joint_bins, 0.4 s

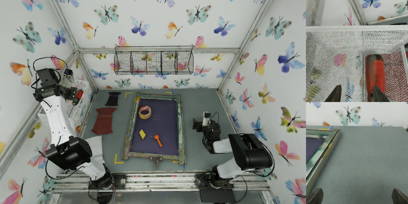R joints 2 90 14 57 0 0, 359 -291 90, 95 3 -33, 3 -100 0, 94. L joints 30 95 111 -59 6 34, 381 504 354, 68 28 -68, 3 -93 -36, 44. Camera -112 48 870, 63 0 -78, -1 -100 0

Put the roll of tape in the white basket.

128 128 128 128 128 128 255 117 145 202 86 127 116 124
